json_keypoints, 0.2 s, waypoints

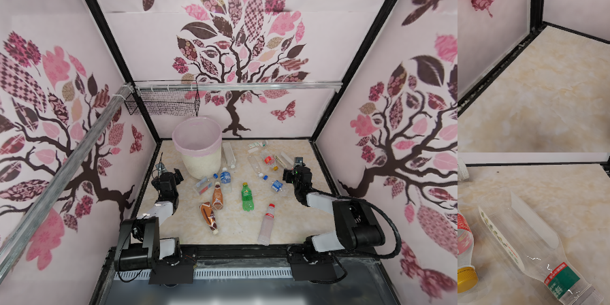R 392 -308 117, 88 -15 -45, -13 -99 8, 80. L 359 389 146, 84 42 -35, 47 -88 4, 89. Camera -125 54 897, 64 0 -77, -1 -100 -1
{"right": {"points": [286.6, -289.4, 170.7, 398.9, -258.6, 112.9, 385.5, -357.3, 120.7]}, "left": {"points": [258.5, 337.9, 187.4, 384.3, 340.7, 148.2, 333.3, 437.1, 143.4]}}

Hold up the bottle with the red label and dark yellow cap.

{"right": {"points": [310.3, -281.5, 194.8, 400.7, -241.2, 110.7, 401.7, -339.8, 123.3]}}
